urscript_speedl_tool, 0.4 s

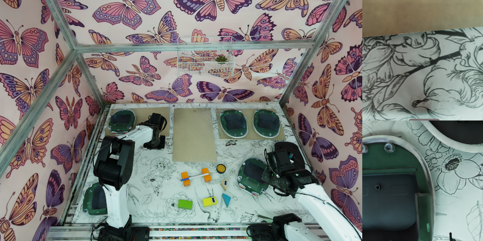R 375 782 319, 22 88 41, 82 6 -57, 44. L -148 854 528, -3 96 29, 100 5 -4, 22. Camera 883, -1 77 63, 100 2 0

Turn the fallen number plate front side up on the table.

speedl(in_tool([0.000, 0.000, 0.000, 0.00, 0.00, 0.00]), a=5) # right
rq_move(137) # right
speedl(in_tool([-0.068, -0.001, -0.013, 0.11, 0.63, -0.14]), a=5) # left
rq_move(255) # left
